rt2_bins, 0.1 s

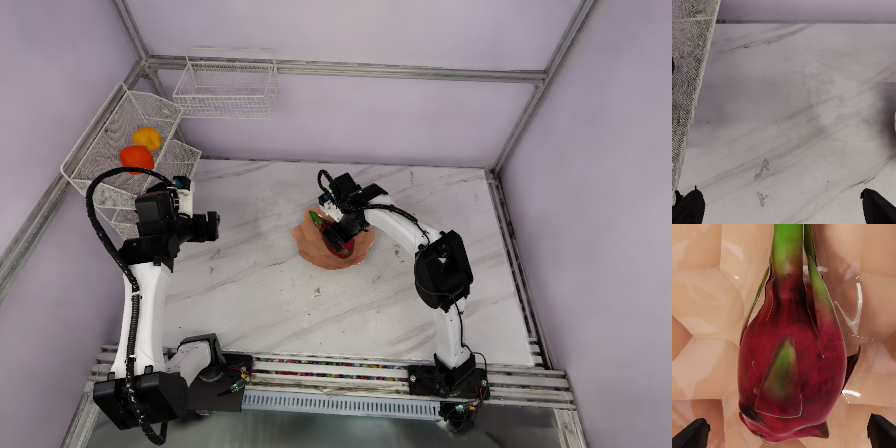R 366 -17 108, 20 22 -96, 74 -67 0, 92. L 295 342 262, 76 0 -66, 0 -100 0, 88. Camera -182 -20 975, 56 2 -83, 5 -100 1

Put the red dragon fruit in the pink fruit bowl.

0 121 123 134 128 128 128 0 128 128 128 128 128 128 8
